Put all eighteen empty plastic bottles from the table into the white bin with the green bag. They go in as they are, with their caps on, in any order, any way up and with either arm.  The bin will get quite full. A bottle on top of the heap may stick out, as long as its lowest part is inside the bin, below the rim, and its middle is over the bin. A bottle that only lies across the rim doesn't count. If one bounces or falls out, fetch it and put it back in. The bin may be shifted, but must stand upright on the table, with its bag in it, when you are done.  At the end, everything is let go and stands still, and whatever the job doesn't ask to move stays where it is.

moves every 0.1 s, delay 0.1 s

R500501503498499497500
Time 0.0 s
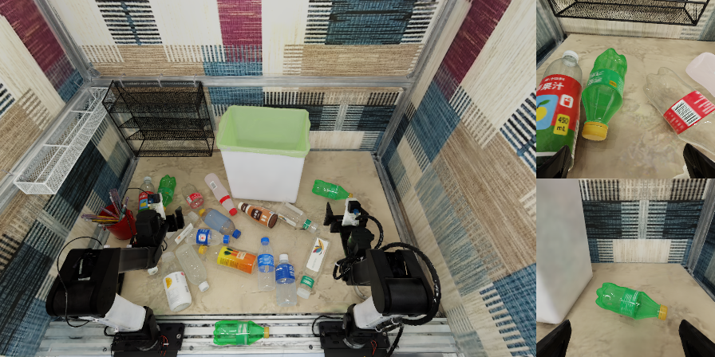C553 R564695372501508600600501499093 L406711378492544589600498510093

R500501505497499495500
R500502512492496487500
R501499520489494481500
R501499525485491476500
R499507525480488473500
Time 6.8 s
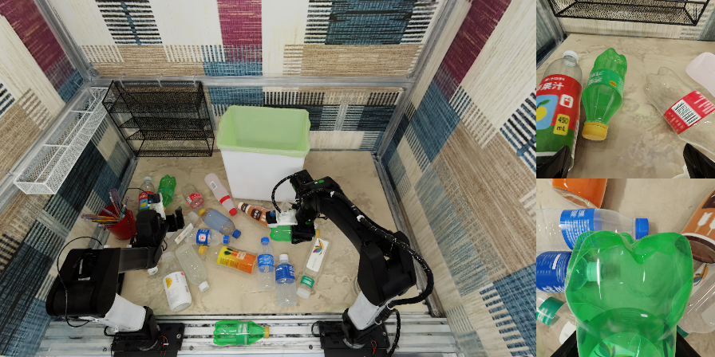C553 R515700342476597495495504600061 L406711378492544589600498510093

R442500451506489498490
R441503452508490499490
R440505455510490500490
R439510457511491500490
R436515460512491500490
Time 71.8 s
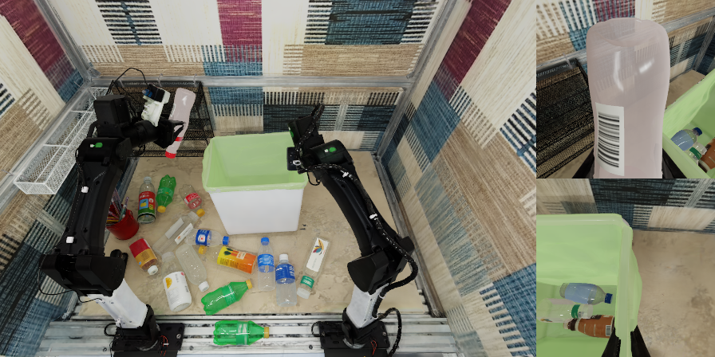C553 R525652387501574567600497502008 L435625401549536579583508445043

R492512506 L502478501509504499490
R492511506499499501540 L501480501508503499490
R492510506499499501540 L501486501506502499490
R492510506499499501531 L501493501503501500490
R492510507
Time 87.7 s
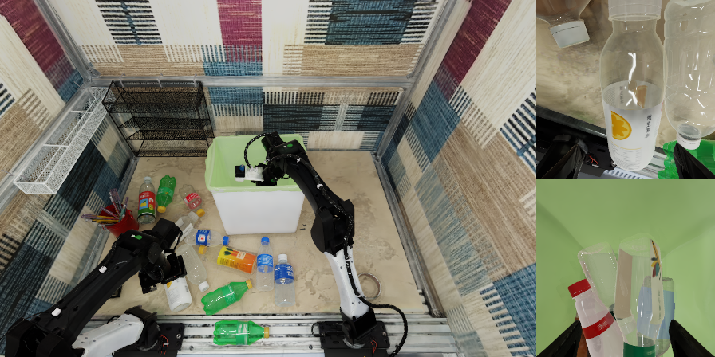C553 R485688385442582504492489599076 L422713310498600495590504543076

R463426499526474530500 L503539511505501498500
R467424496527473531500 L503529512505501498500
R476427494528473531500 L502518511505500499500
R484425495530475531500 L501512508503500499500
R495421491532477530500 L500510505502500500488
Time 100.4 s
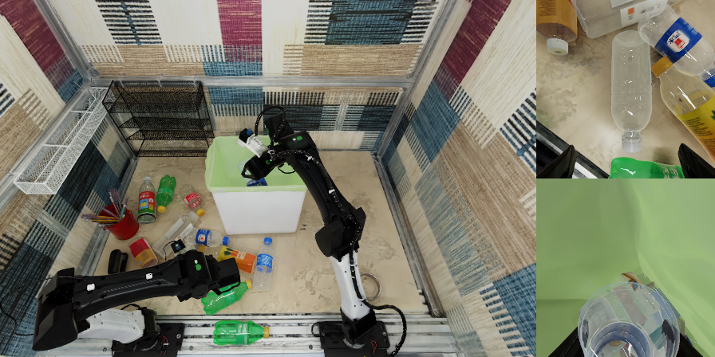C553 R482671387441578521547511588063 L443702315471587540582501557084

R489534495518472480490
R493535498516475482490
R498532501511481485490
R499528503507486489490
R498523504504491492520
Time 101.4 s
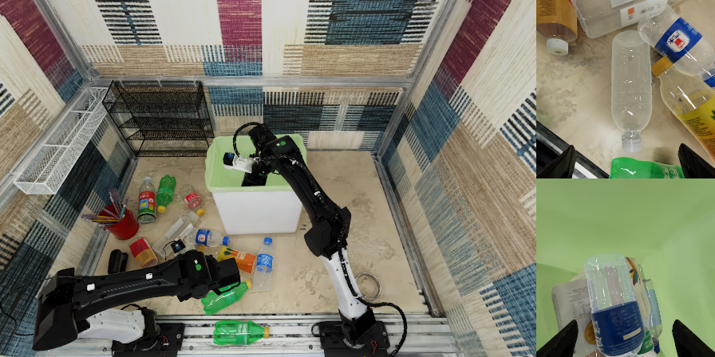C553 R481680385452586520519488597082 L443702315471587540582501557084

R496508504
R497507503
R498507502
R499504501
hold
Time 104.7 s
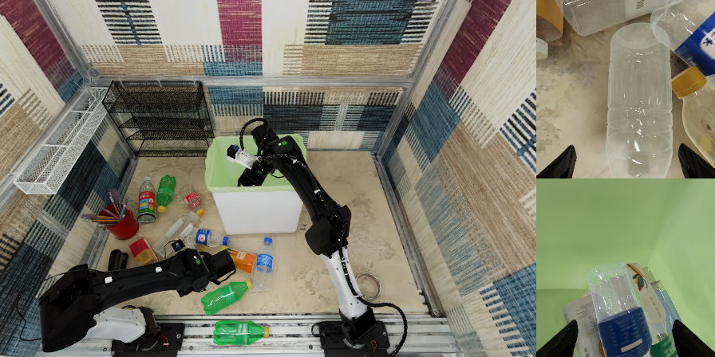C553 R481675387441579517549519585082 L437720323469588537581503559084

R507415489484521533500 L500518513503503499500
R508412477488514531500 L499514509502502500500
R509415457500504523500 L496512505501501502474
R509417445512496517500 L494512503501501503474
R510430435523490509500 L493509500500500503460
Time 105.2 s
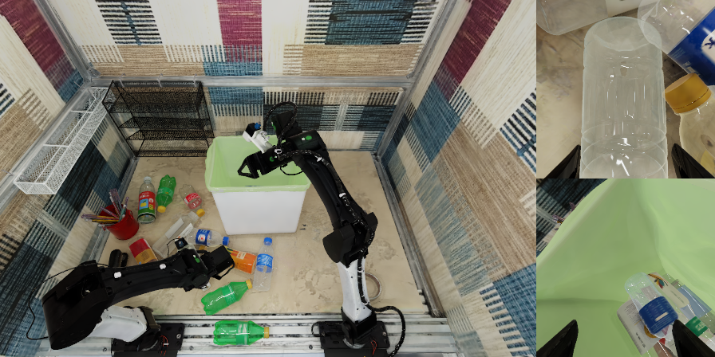C553 R486651374425563520553539575082 L439723326473587540582499557060

R506440429530486503500 L494506499500500503469
R505460426533484498500 L494498499500500503471
R507476428534485493500 L494491499500500503472
R510497432530486490500 L498468499501503500472
R510509435526487489500 L503445501503507497490
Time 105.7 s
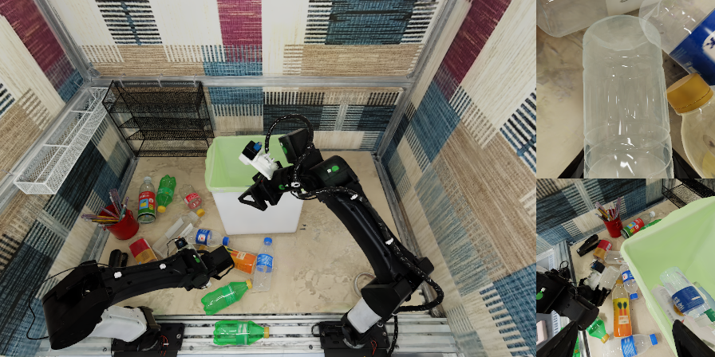C553 R487641342424562521536513592082 L438720326472587540582500557059

R510523440520489489505 L509433500508517491490
R509532444515490489505 L511435496510526488490
R508539448511491489505 L512444491512533488490
R506542451508492490500 L518449492513536488490
R505545453505494491500 L526448495516538488490
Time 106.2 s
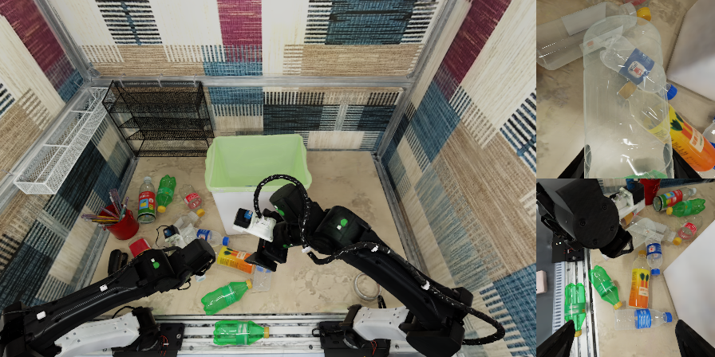C553 R489658312434574512515497599088 L442693325504582557592474530059

R504547455503495491500 L533445497518539487490
R502548457502497492500 L539438500520540487490
R500549458501498493500 L542432502522541487490
R498551460500499494505 L545425506524540489490
R495551462499500495505 L547422509526540491490
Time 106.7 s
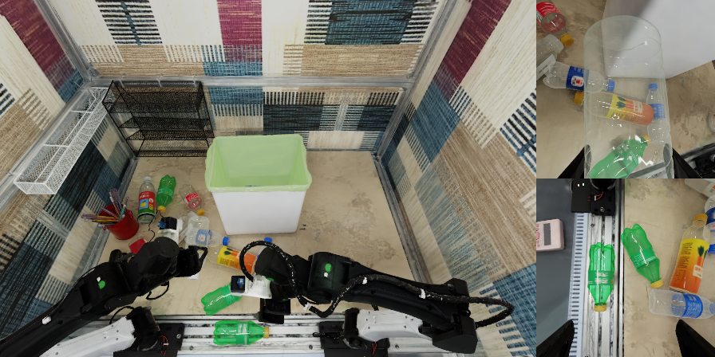C553 R493687286451587500497498600091 L453669324548563561587458476059

R491546472499502498500 L549419519527538494490
R487541481500503501500 L549417529528535496490
R484528493500505503500 L549422544527531499490
R482517499501505506500 L548428553526528501490
R482502503501504507500 L545437562525525502490
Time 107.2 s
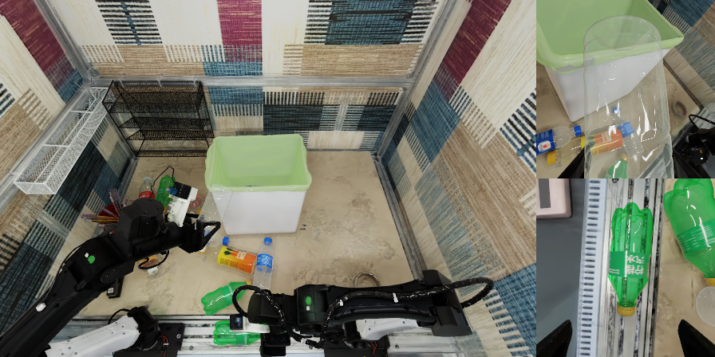C553 R493703278458591498496500600092 L466645337566551556575467442059

R485497504501503507500 L543446567524523503490
R489494504501503506500 L540454568522522503490
R491495504501502505500 L539459569520522503490
R493496504501502504500 L537478566515523504490
R494496504501502503500 L536496563510523505490
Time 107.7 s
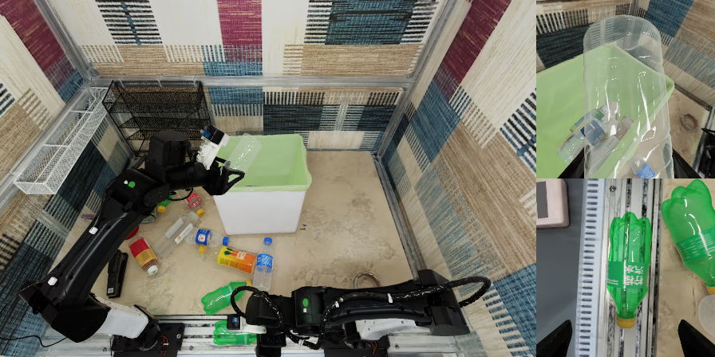C553 R491703278455589499497500600092 L481629366574545549561485422059

R495497503501502503500 L533523554502525504490
R497498503 L531541547497527503490
R498498502 L529563532490521507490
L530575522487515511490
L524582511490508519490
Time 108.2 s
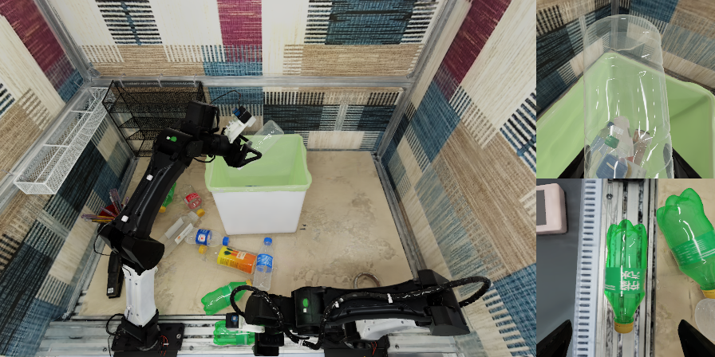C553 R490703279453588500498499600092 L492646387578556529544485411059

L519582508495503525490
L510579506501503530490
L502576510505504531490
L496570510506509528490
L493566508506513525490
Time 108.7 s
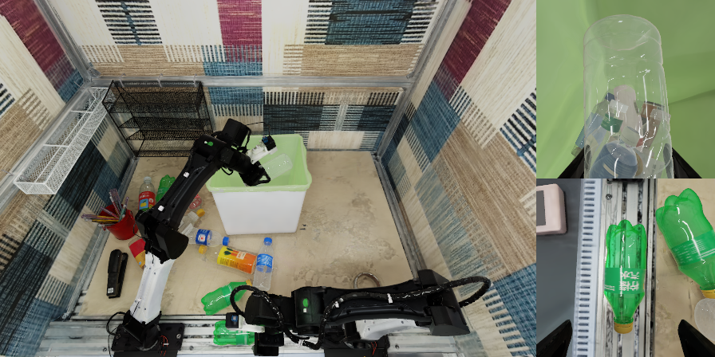C553 R489703279453588500498499600092 L497675386556580521541496409059

L495556503504517517490
L497548499501519511490
L500537499500517505490
L502533497497514502490
L503532497495510502522
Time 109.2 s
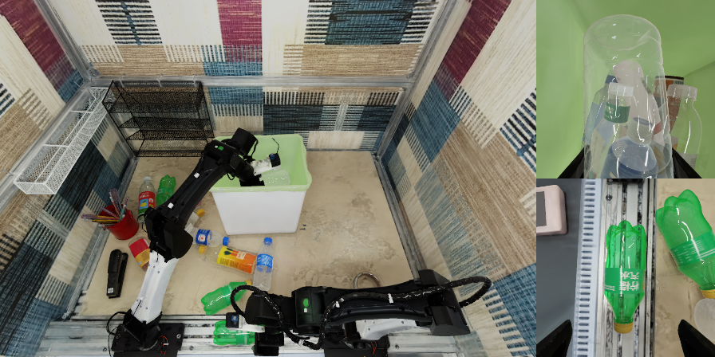C553 R489702279452588500498499600092 L496684385549586517522506403059

L501530498495506502522
L500530499494503502518
L502524502496502501500
L503517504
L503516505
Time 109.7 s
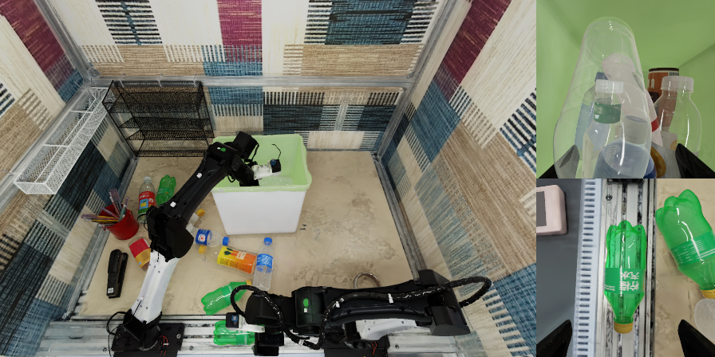C553 R489702279452588500498499600092 L495688384547588512518504402080

L503513504
L503507504
L503502502
L503500501
L502500500
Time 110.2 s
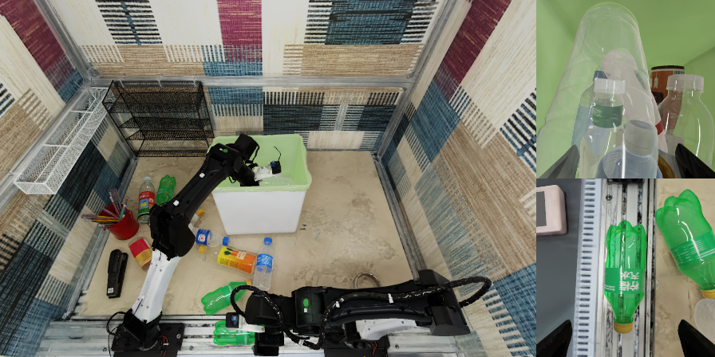C553 R489702279452588500498499600092 L496692385547588510517502402080

hold
hold
hold
hold
R495508500 L505495501499497497513
R490516499 L509490502499495494513
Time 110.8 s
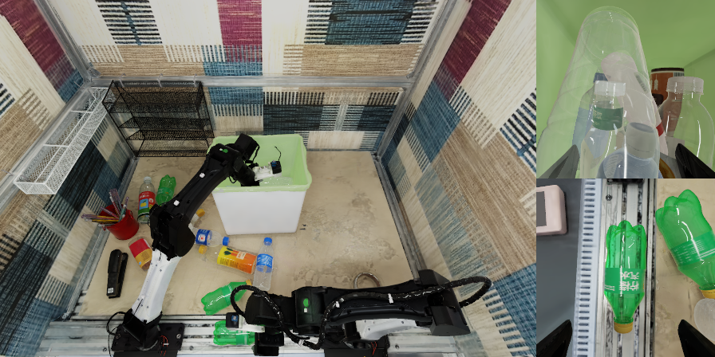C553 R489703279452588500498499600092 L496691385548587510518502402088

R480531498500501499500 L518474506498488487508
R472546498 L526460510496482481500
R468551498 L528444511493475475500
R465548498 L528432513492470471500
R469533498500501505500 L520428508487468471500
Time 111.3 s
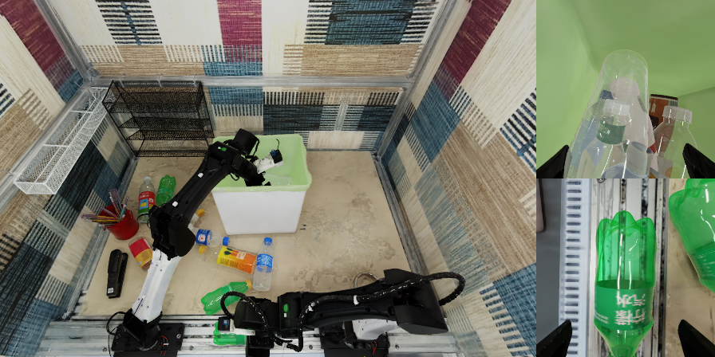C553 R483719279458591500499499600092 L502683389561578516537490408092

R473521499500501506500 L512417504486467470500
R481511499500501506491 L497402496487465471500
R487508499500500504491 L484390491489464473500
R492508499500500502471 L466390481493464479500
R495510499501500501476 L452399477496464485500
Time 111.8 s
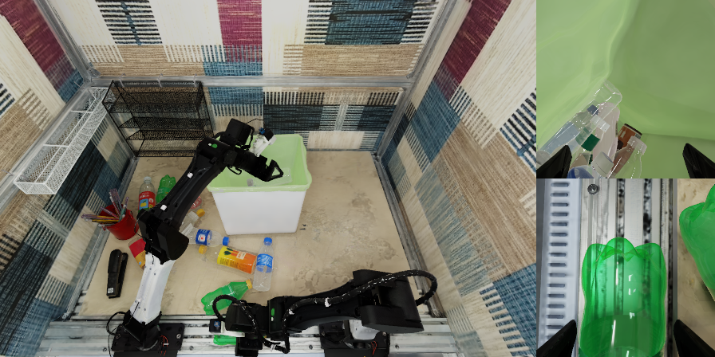C553 R476723279453588500500500600073 L502660387571565527563459434092

R498508499501500500460 L435419473499465493500
R500506499501500499467 L425433472502466499500
R502499499500500499469 L417455468501467504500
R501491499500500499469 L413468466501468507500
R501467503500501500469 L410487464498468508500
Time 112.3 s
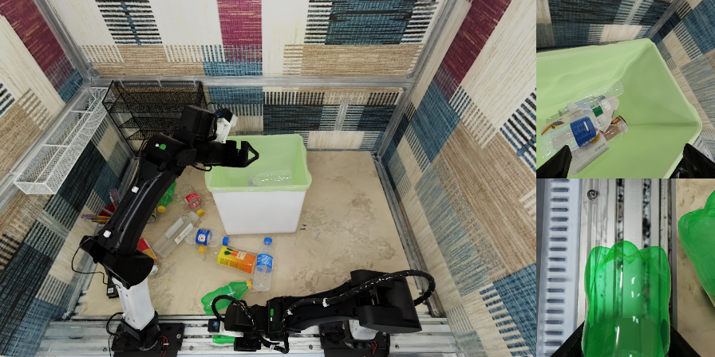C553 R476724279453588500500499600061 L477637375559564550581456461092

R499443507500502502490 L410497464497468507500
R498423521500505507490 L412510464495467506495
R502419534500507510490 L415517464494468506495
R510428547499509510490 L420526464494468506494
R513435549499508509490 L423531465494469507500
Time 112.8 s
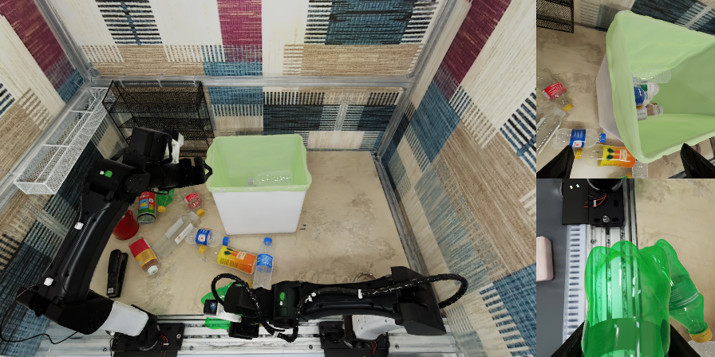C553 R474695290441581507510499600061 L444645362532574559592462498087

R511437548499506510490 L428538465494470509495
R508435547500504512490 L431541466494471510500
R506433548501503513490 L435546467494473512500
R505432548502503514490 L437547468495473513500
R504432549503502513490 L440549471496475514495
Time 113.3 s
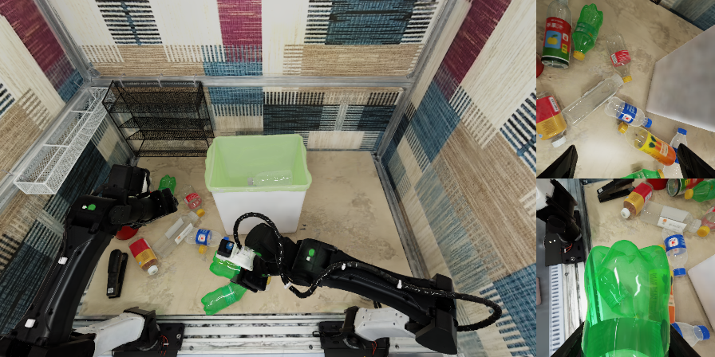C553 R479668314430569518526501597061 L419668347504586551591476533082

R503434549504501513490 L442550473497475515495
R501440552503501511490 L444551477497476516500
R500445554503500509490 L445552480498477516500
R499449557502500508490 L452546488500481515500
R499452559502499508490 L459540494502485513500
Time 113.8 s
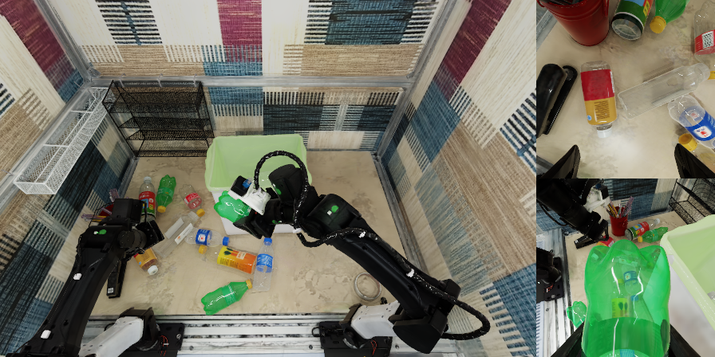C553 R482641340423555531537499593061 L400696334479592534581497558078

R499461562500498508490 L471523503506490511500
R498469565499497508490 L478511508507494509500
R497488564494494507490 L485498510508496508500
R495504561491492507490 L487493508507497507500
R495530549482491505490 L489492504505497506500
